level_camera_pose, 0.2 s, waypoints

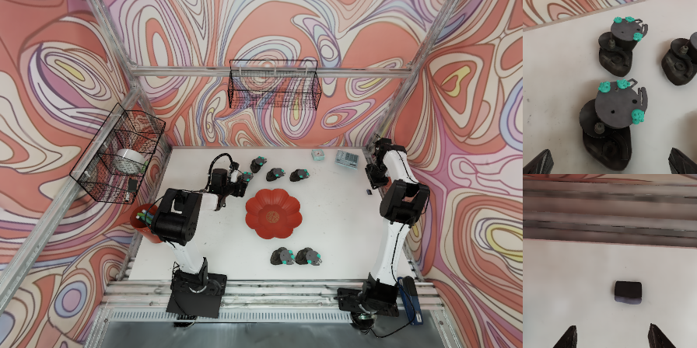R 524 827 588, 18 98 9, 5 8 -100, 50. L -111 819 591, 35 55 76, 91 -1 -42, 86. Camera 895, 0 79 61, 100 0 0
R631707397518598509505508400050 L472705398535555576591499458086

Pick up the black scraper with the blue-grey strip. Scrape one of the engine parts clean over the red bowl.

R630707394516599504503504400050 L472705398535555576591500458086
